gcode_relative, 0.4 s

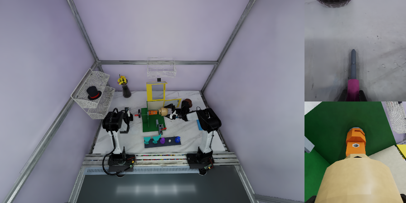R 368 -53 125, 10 99 -10, 50 4 86, 82. L 422 305 12, 91 2 -42, 2 -100 0, 12. Camera -126 80 892, 62 -2 -78, -2 -100 1

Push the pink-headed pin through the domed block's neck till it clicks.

T1 G91 G1 X-1.0 Y2.6 Z-1.5 A0.0 B1.2 C0.0 S41.7
T2 G91 G1 X-2.6 Y-0.1 Z13.2 A0.0 B0.0 C0.0 S0.0
